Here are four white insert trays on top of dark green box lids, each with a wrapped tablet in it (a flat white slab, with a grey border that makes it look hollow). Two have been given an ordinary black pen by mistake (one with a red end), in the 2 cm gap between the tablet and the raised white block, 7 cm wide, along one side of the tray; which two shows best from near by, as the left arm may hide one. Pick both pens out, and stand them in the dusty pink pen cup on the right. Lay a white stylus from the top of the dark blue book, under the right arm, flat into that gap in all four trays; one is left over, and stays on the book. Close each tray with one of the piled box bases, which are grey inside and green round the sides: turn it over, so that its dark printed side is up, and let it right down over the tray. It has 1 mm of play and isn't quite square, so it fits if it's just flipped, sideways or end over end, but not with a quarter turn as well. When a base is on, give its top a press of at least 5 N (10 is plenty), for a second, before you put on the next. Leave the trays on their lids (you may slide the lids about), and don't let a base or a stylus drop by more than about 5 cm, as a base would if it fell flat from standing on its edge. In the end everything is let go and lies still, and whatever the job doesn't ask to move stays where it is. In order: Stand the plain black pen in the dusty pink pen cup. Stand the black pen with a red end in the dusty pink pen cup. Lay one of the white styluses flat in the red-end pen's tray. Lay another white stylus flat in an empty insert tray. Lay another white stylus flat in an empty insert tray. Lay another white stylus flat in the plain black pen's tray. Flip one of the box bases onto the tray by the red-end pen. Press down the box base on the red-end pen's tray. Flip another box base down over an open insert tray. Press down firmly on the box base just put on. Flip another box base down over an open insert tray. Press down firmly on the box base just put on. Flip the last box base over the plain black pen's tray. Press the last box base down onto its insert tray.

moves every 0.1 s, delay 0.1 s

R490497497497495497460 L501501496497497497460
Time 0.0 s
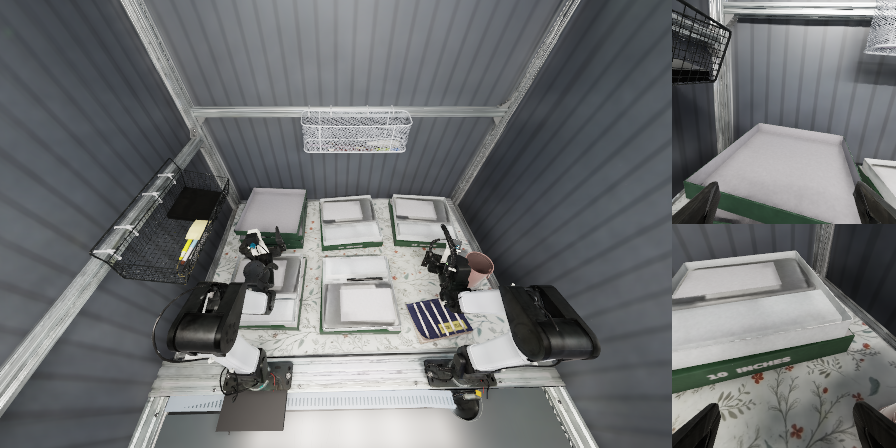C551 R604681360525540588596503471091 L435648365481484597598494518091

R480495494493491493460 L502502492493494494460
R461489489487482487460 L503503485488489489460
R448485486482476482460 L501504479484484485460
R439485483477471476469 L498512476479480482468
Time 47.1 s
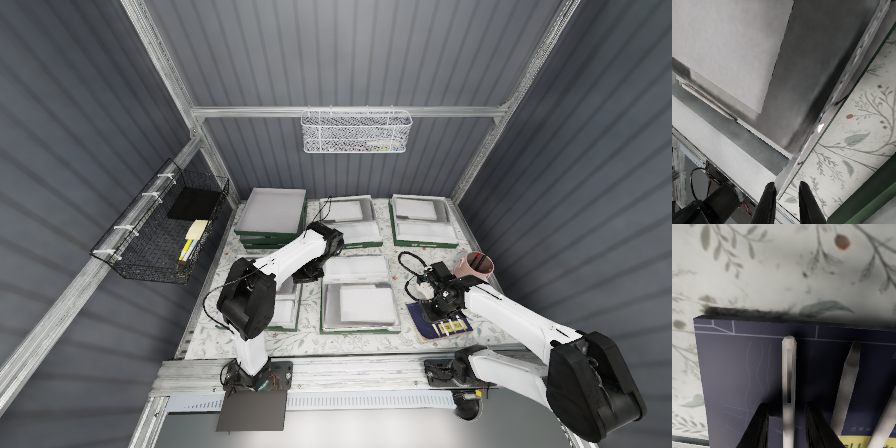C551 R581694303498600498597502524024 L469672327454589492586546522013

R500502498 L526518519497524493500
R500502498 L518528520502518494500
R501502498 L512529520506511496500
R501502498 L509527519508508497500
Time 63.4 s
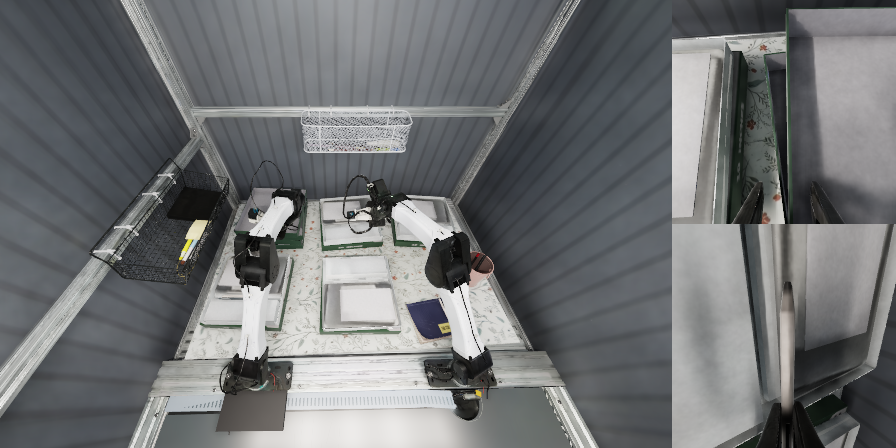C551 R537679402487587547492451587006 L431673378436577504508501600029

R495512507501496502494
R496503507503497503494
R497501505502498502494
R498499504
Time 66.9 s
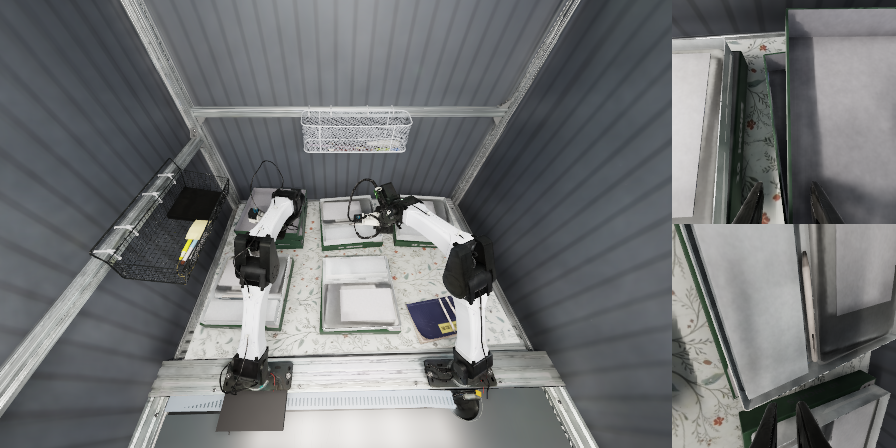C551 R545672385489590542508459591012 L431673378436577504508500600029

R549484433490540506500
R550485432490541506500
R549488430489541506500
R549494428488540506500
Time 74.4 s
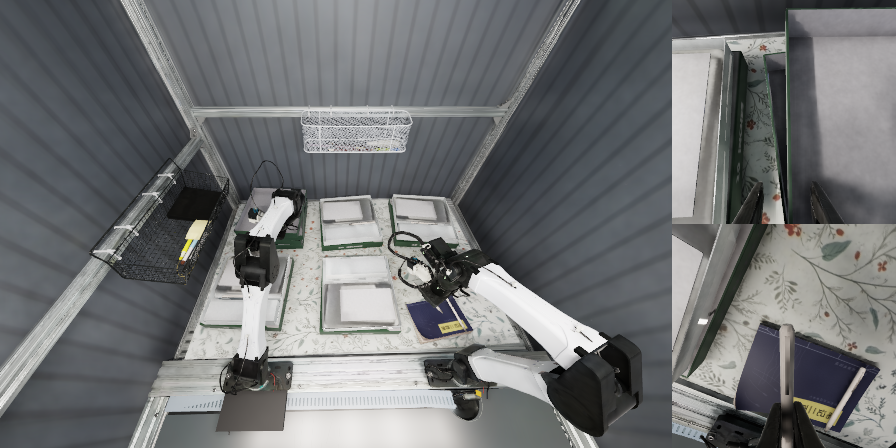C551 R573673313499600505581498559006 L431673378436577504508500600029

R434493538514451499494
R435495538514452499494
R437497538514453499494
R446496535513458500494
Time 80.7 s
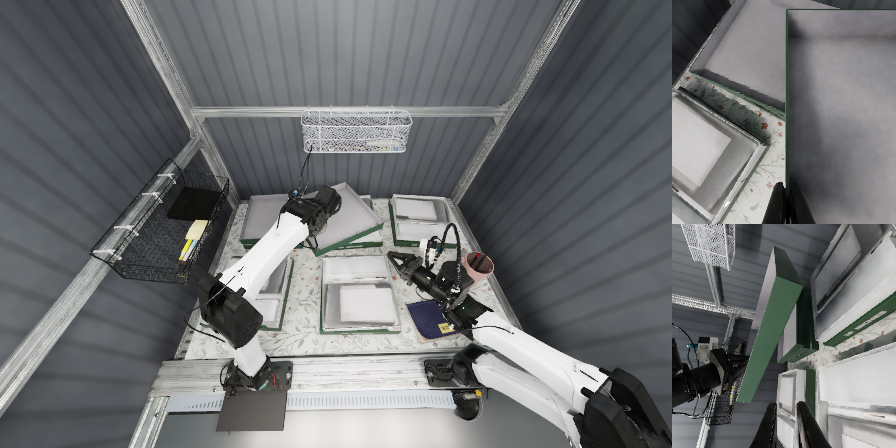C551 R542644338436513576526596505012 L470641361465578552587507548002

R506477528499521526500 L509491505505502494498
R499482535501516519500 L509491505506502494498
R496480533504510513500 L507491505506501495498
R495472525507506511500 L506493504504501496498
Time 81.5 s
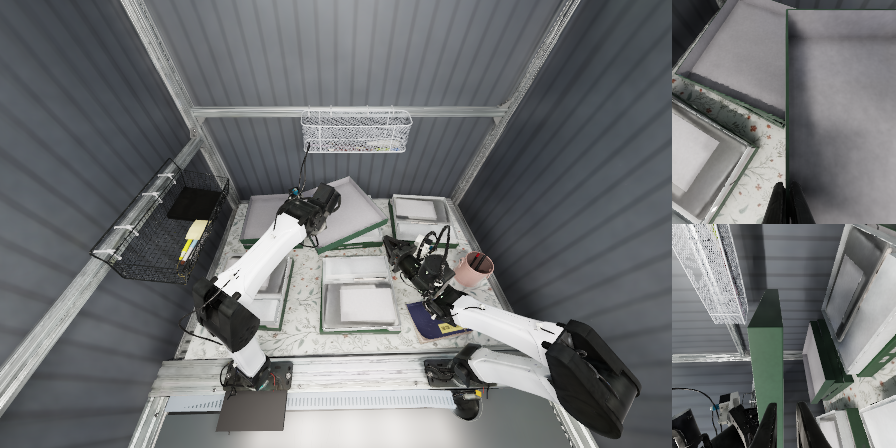C551 R540641351452506587503600495012 L473639362471577556589500547002

R501484501505501504500
R501486500505501504500
R501488500504501503500
R501489500504501503500
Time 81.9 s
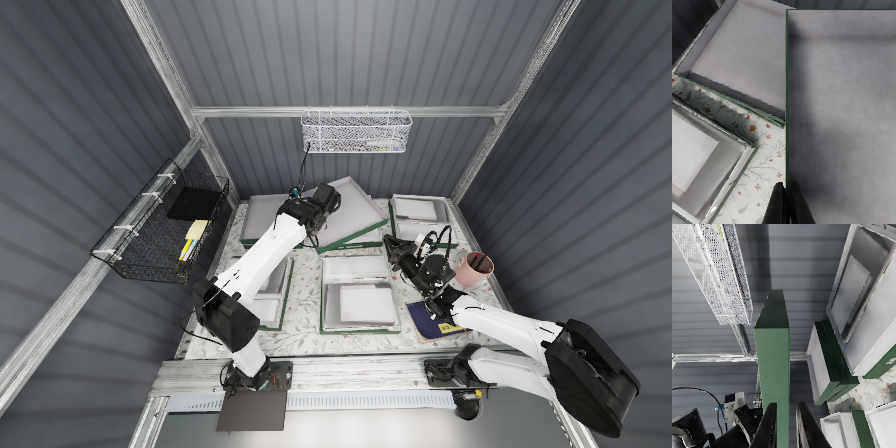C551 R541640351452503588501600497012 L473639362471577556589500546002

R501493500
R500497500
hold
hold
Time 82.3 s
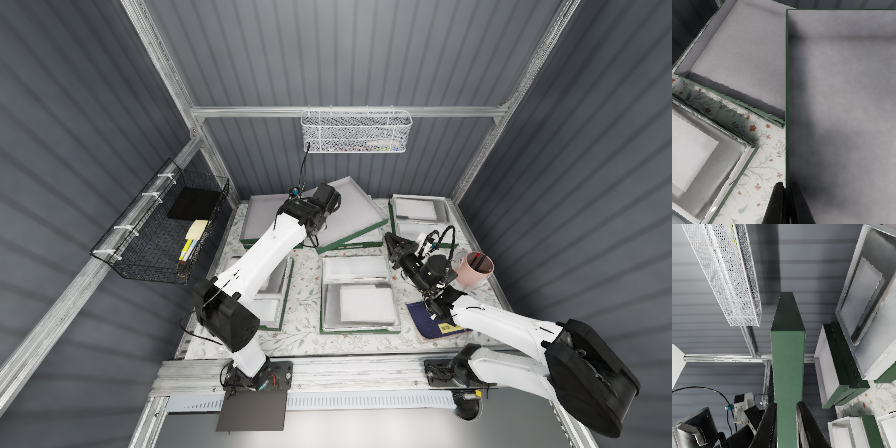C551 R541637351453499588499600501012 L473639362471577556589500546002

R499502500
R499502500
R499503500
R499502500
R499502500
R499502500
R499502500
R499502500
R499502500499499499540
R499502499499499499540
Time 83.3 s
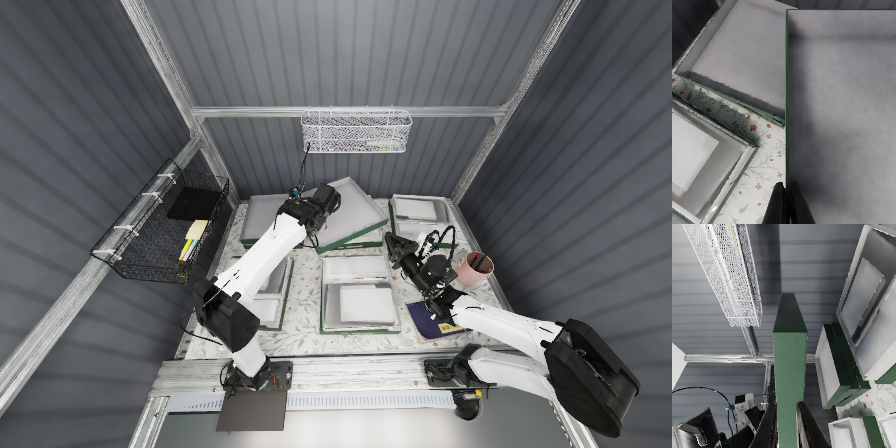C551 R541637351454499589499600501021 L473639362471577556589500546002

R499501499499499499531
R500500500500500500511
R500498500500500500506
R500497500
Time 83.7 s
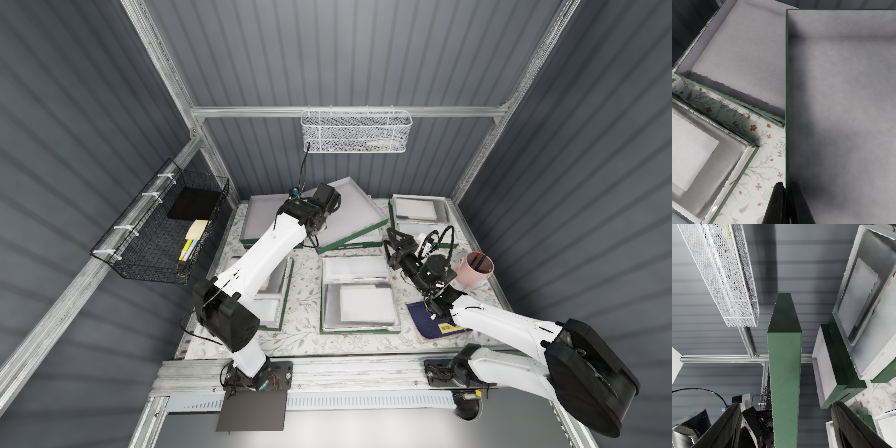C551 R541638352454500589500600499061 L473639362471577556589500546002

R500498500
hold
R495500509
R489500518502501499500
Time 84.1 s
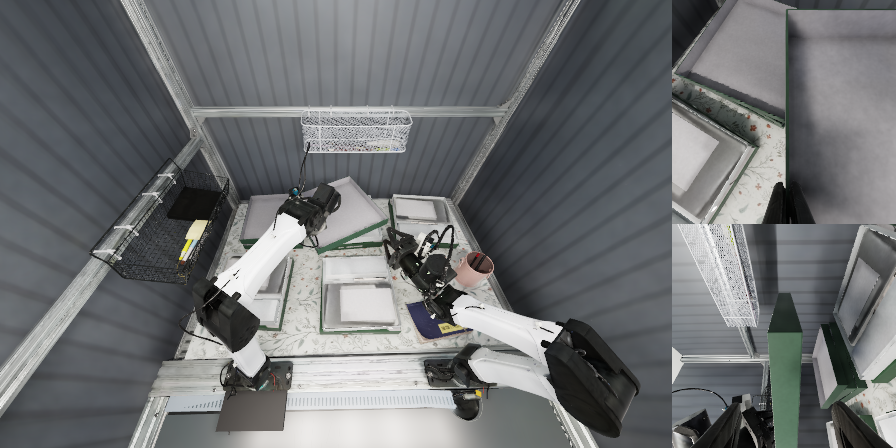C551 R541638352454500589500600499062 L473639362471577556589500546002

R483501528
R482501531
R486497525
R490494519504501500500
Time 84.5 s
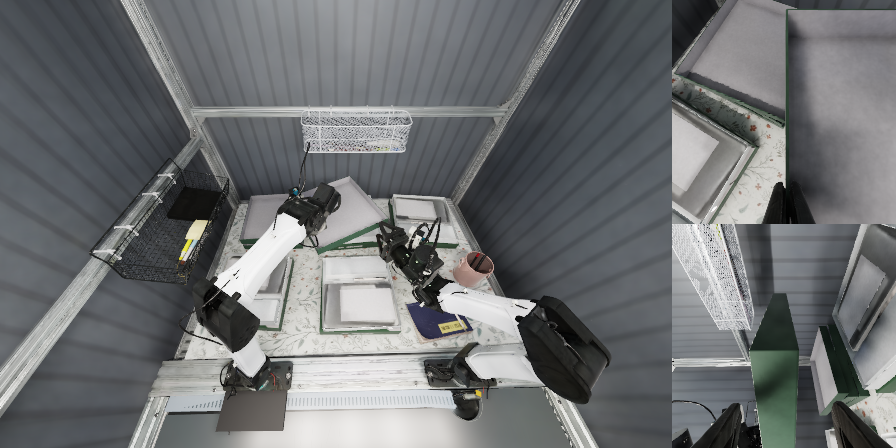C551 R535639361454502589501600498062 L473639362471577556589500546002

R495494511503500500500
R498497506
R500499503
R501501502
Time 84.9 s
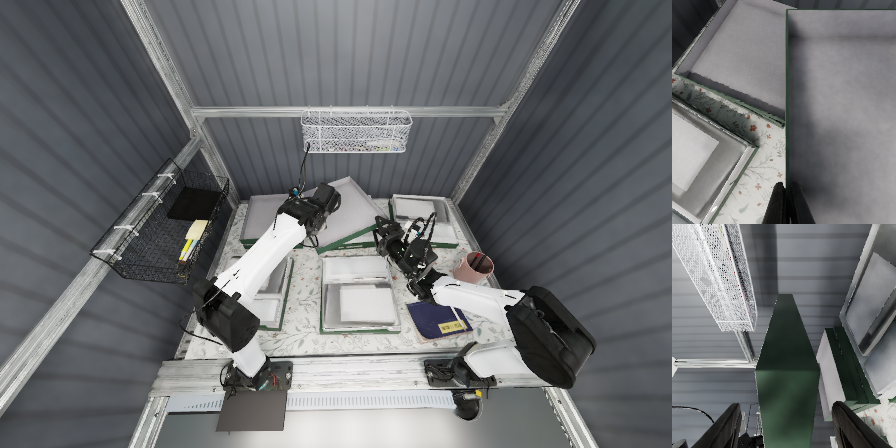C551 R533638363454500589500600500062 L473638362471577556589500546002

R501502502
R501502502
R501501501
R500501501
hold
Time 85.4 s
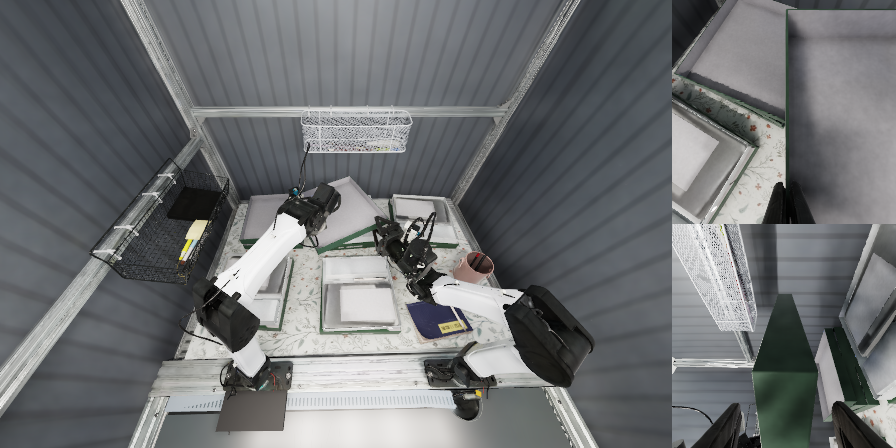C551 R533638364454500589501600500062 L473638362471577556589500546002

hold
hold
hold
R500500500500500500460
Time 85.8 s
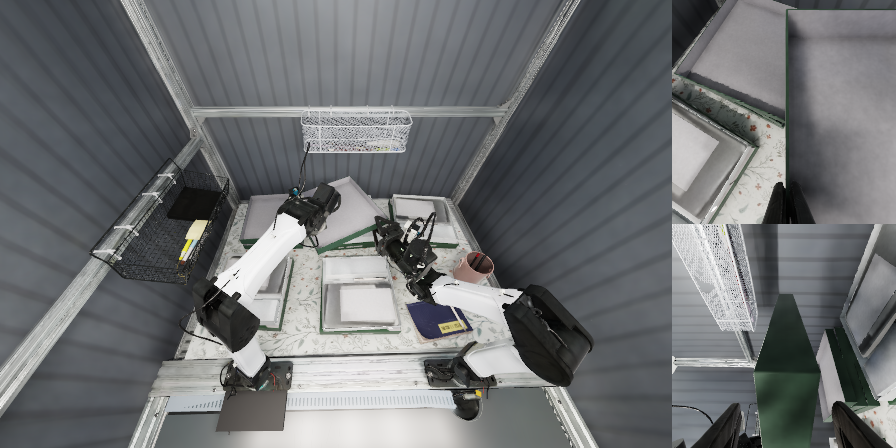C551 R533638364454499589501600501062 L473639362471577556589500546002

R500501500500500500460
R500501500500500500460
R500501500500500500470
R500500500500500500470
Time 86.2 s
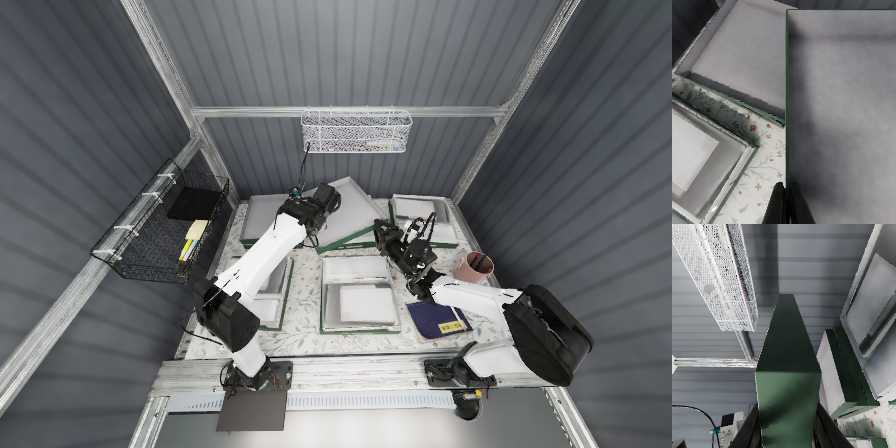C551 R533638364454499589501600501030 L473639362471577556589500546002

R500501500500500500470
R500501500
R500500499
R500500499
hold
L500500500500500500528
L500500500500500500528
L500501500500500500520
R501498500 L499503498
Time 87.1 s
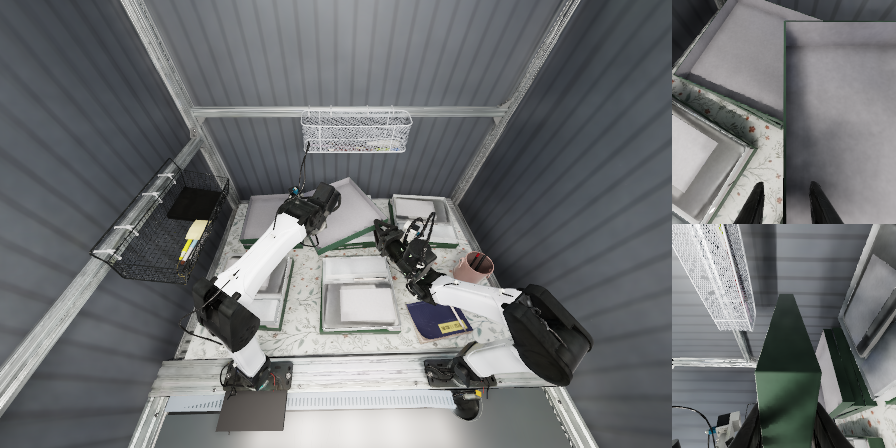C551 R533639364454500589502600501030 L473638362471577557589499547028

R501497500 L499503498
R501497500 L499503498
R501497499 L498492498
R501497499 L498481497
R501497499 L490471494
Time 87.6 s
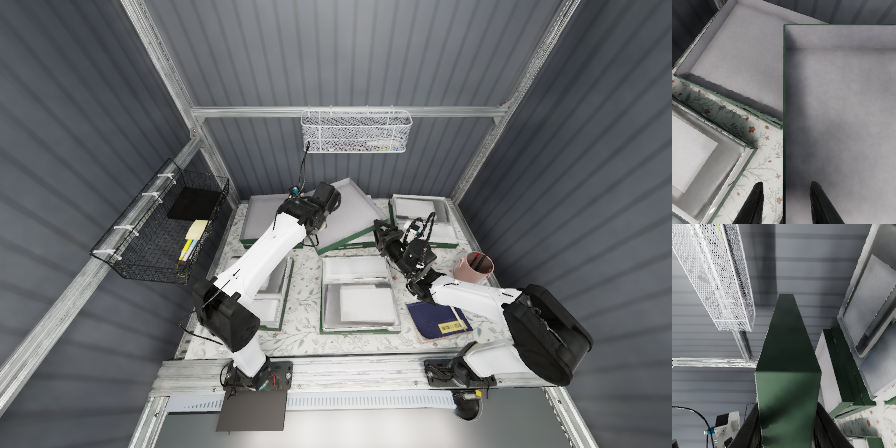C551 R533639364454501589502600500030 L473637363471577557589499547029

R500497499 L482469488
R501498499 L468480480496500503500
R501498499 L457486474496501503500
R498493497504500495490 L442481478498508502500
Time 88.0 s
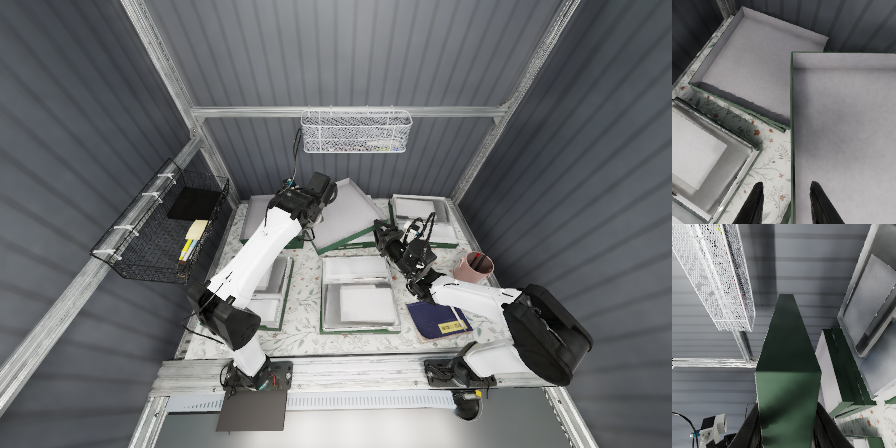C551 R533639364454501589502600500030 L469629361470576557588499547029

R496487494507500489490 L433477485499515501500
R492478489513500477490 L437471507502525501500
R489469484518500468490 L448470524502534501500
R485461480523500460490 L468477533502538502500
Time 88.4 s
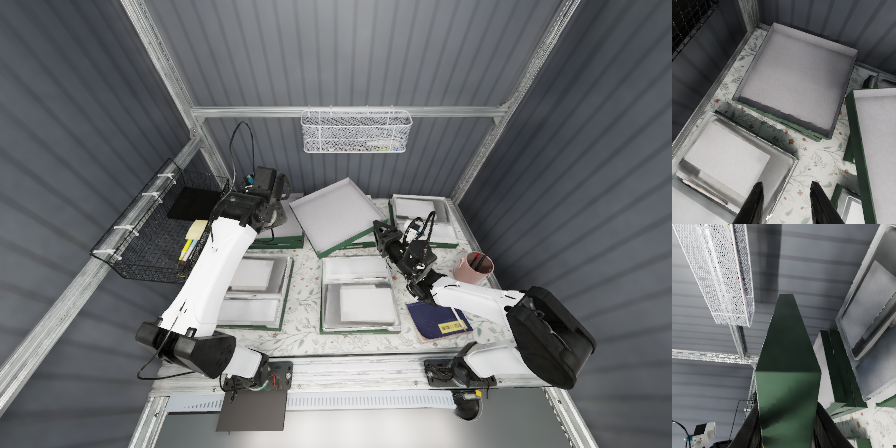C551 R532637362453501588513599506030 L444621357473577558591500542029

R484457481526500454490 L481478535502539502500
R481461480527501451490 L495484528503533501500
R479467479528502448490 L501488521502527500500
R475476476528502447490 L506493511502519500500
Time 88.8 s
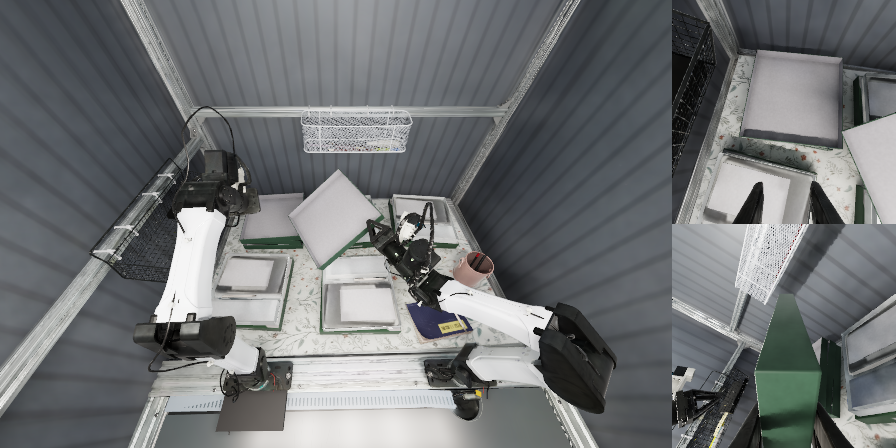C551 R524625353449497586553578534030 L432616366490576564599501514029

R473482475528502446490 L507494506502513499500
R472483474529502447490 L507497502501509499500
R472481474530502448490 L505496502501506499500
R472484473532502449490 L503496502501504499500
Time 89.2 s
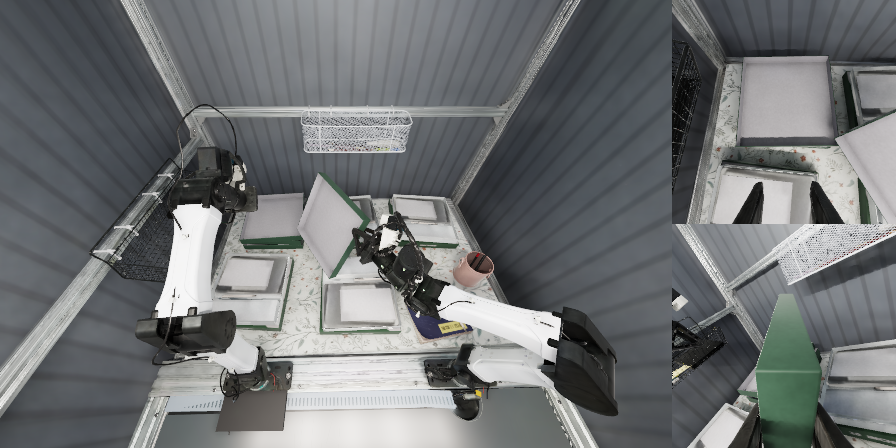C551 R513622343445500583579533552030 L433615367495576565600501506029

R471489474533501450490 L503497502502503499500
R468502475534499450490 L502498502
R465513476535498451490 L501499502
R462519475536496452490
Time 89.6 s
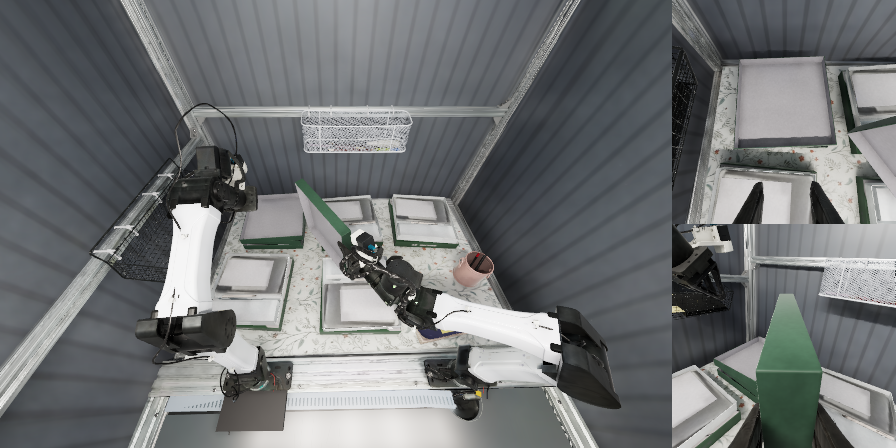C551 R503623333440500580578477558030 L434614368497575566600501503029

R461520473537495454490
R461525473538492456490
R462530473539490457490
R462537474540486460490
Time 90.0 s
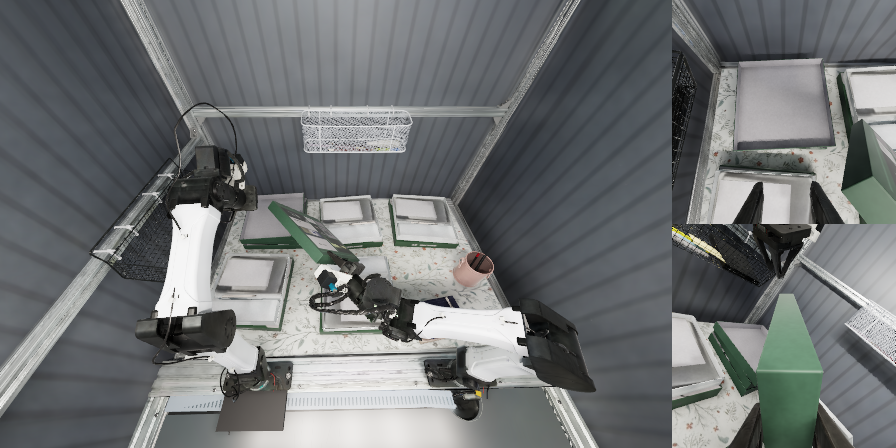C551 R491630325433500574556435551030 L434614368498575567600500503029

R461542472541482462490
R455542471540474467490
R451539469539468471490
R445527470533459481490
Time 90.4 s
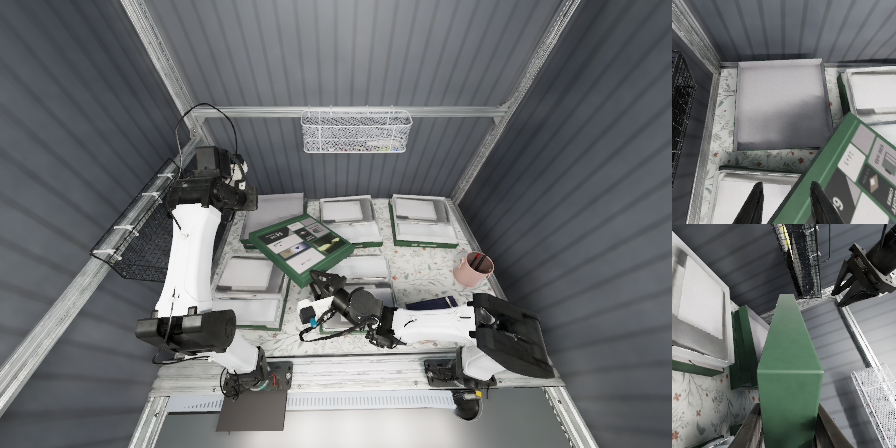C551 R480646318421504561518406529030 L434614368498575566600500503029

R440515472527452488490
R436504481518452496490
R435503484511454499490
R445515486504466498490
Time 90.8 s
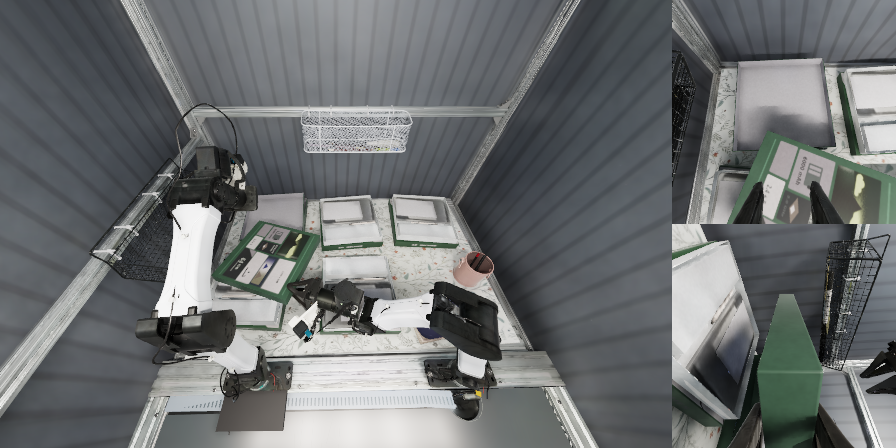C551 R462653314404505526498401511030 L434614368498575566600500503029

R455529488499477495490
R470532492497487494490
R478526498497493495490
R487514500498497497490
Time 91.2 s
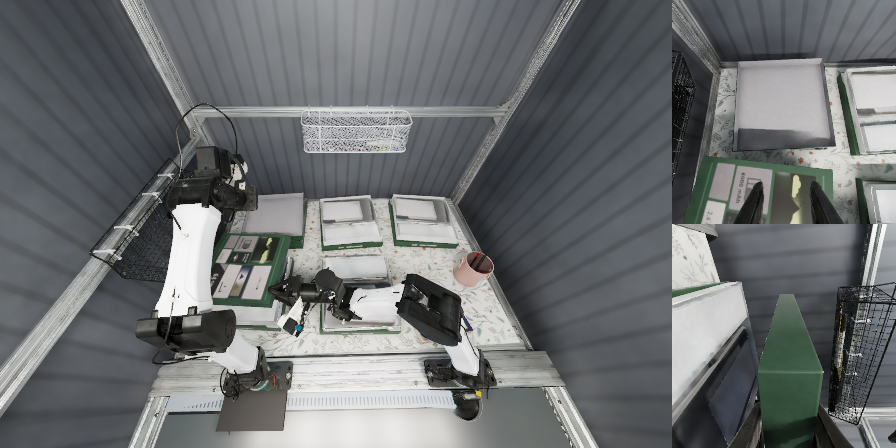C551 R449661312400507504493401510030 L434615368498575566600500503029

R492505500
R494501499
R494501499
R494501499
R494501499
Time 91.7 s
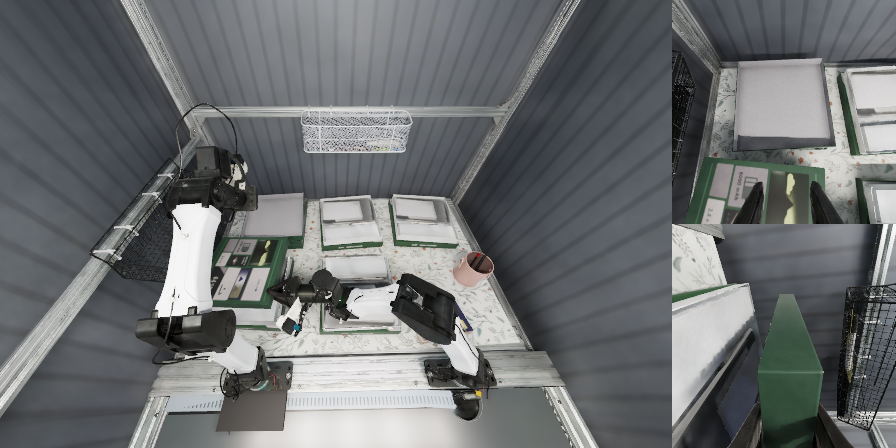C551 R448662313400507504493401511030 L434615368498575566600500503029

R496503499
R498505498
R499506497
R499504498
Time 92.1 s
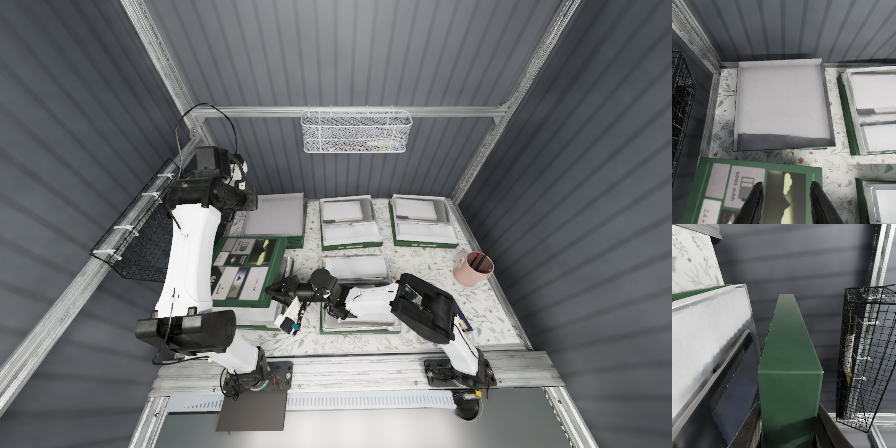C551 R447662313400508503493401511030 L434614368498575567600500503029

R499501498
hold
R500498500
R500498501
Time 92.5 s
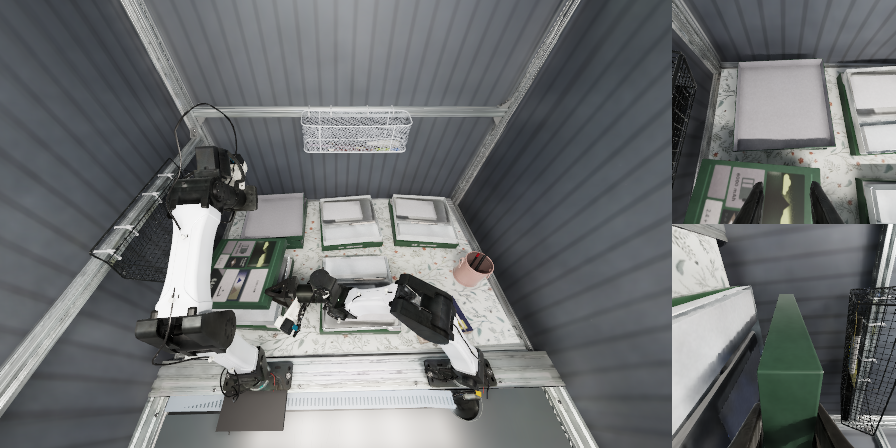C551 R446662312400509503492401511030 L434614368498575567600500503029

R500498501
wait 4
R498503497500499499490
R496507494500498498490
R496513494499498496490
R497521494499498495490
R499523495499499495490
R499523495499499495490
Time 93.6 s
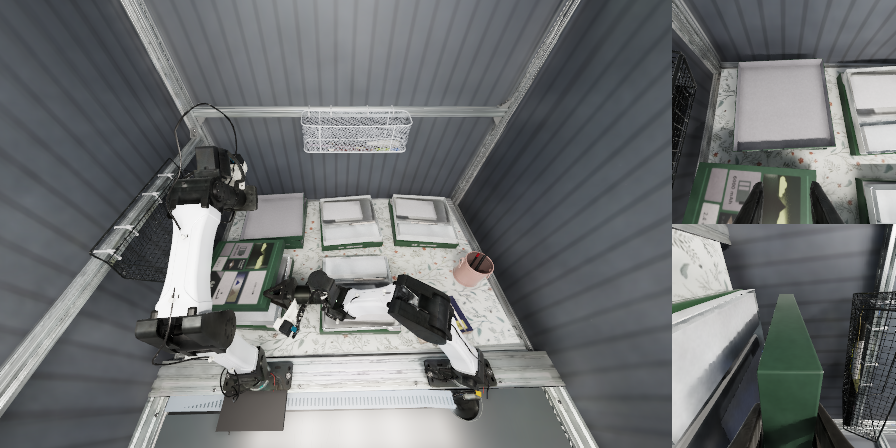C551 R445665311401510501490401511030 L434614368498575567600500503029

R500517496499499496490
R500512496499499497490
R500508497
R501506497
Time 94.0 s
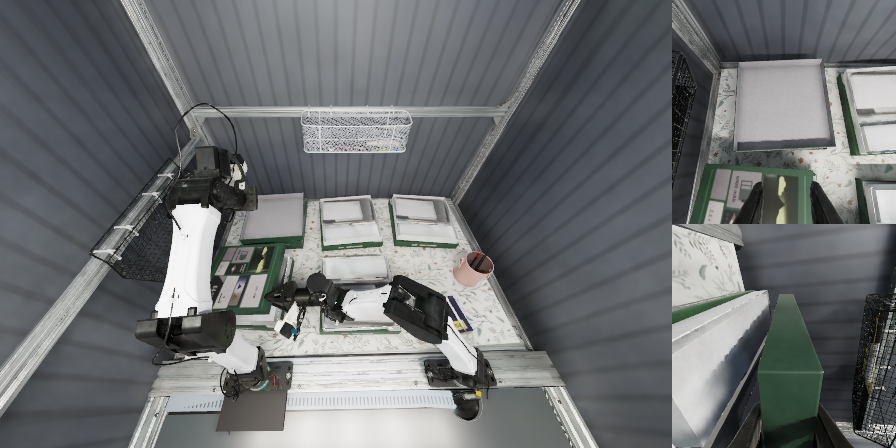C551 R445669310401513500487401511030 L434614368498575567600500503029

R501506497
R501505497
R501505497
R501505497
R501505497
R501505498
R501505499
R501504500
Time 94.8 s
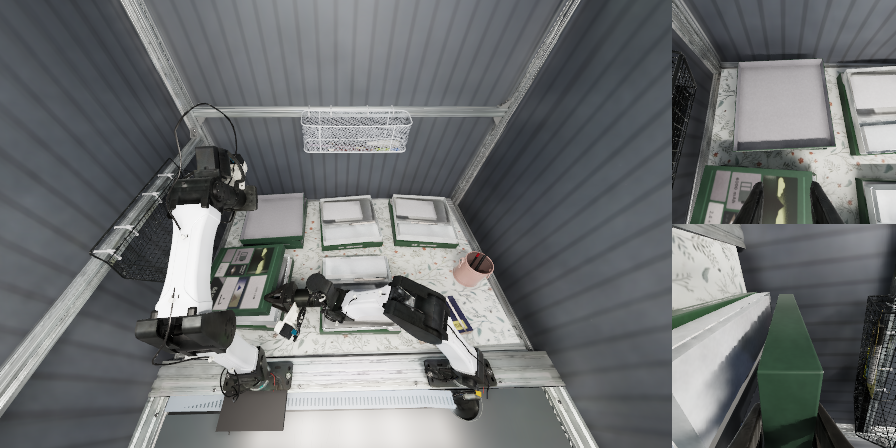C551 R445669310401513500487402511030 L434614368498575567600500503029

R501503500
R501503500
R501503500
R501503500
R501503500
R501502500
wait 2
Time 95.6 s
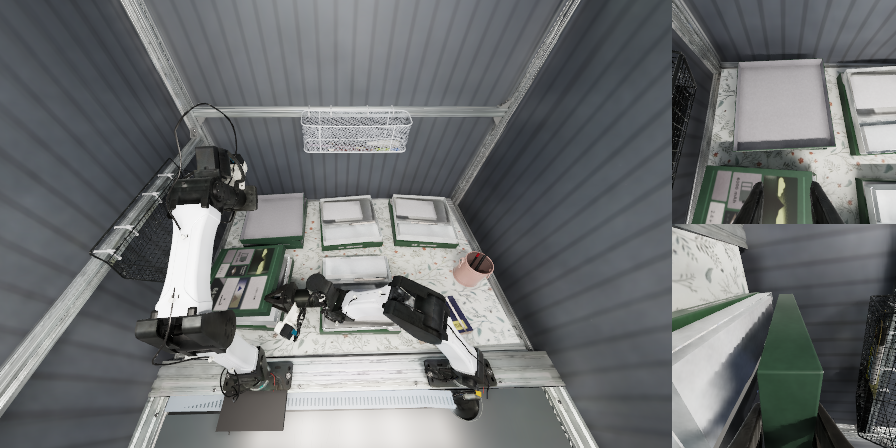C551 R445670310401514500486402512030 L434614368498575567600500503029

hold
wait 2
R501500496
R501500491501499500490
R502499488
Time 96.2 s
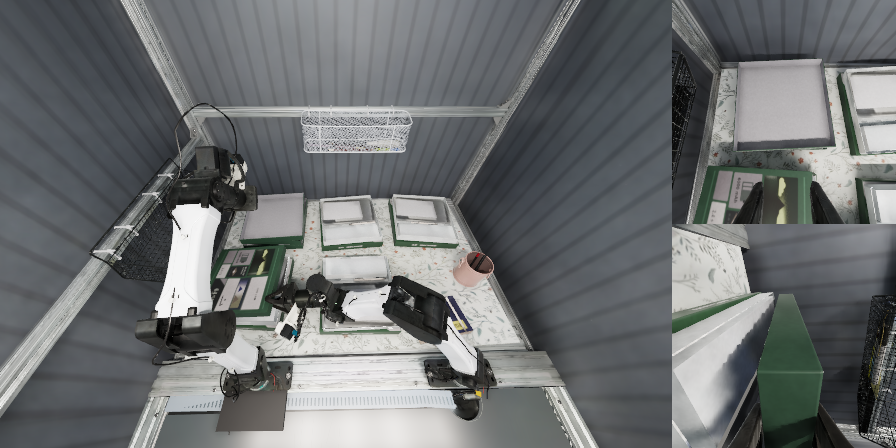C551 R446671309401515499485402512030 L434614368498575567600500503029

R500494487502498502490
R500493489501498502490
R500494490501498502490
R500496491502497502490
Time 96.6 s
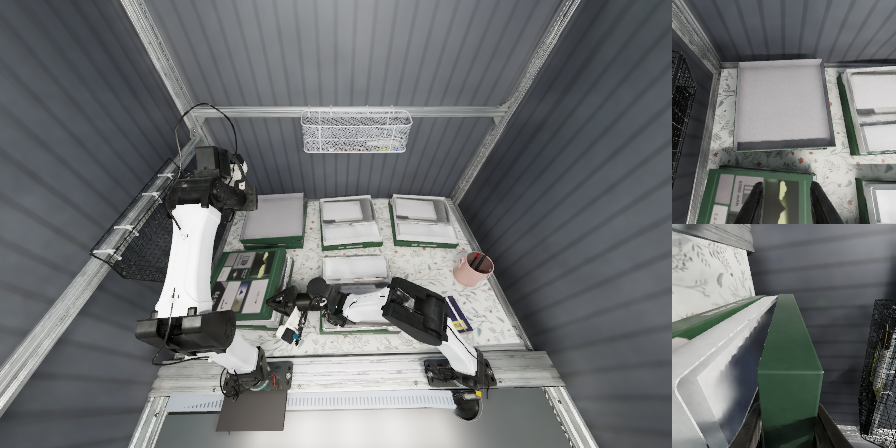C551 R446672307401515500485402511030 L434614368498575567600500503029

R500497491504497502490
R500499491505497502490
R499501491506497502490
R499501491505497502490
